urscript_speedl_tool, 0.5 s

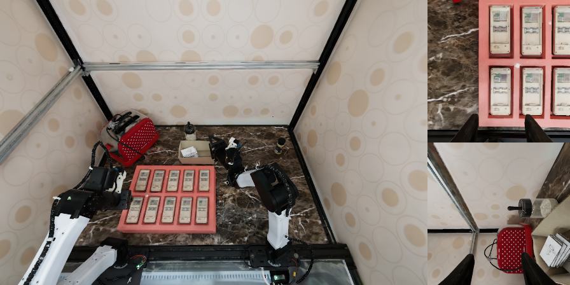R -9 703 596, -53 0 85, 0 100 0, 56. L -347 703 299, 0 91 42, 100 0 0, 51. Camera 885, 0 77 64, 100 0 0

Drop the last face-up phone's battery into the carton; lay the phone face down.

halt
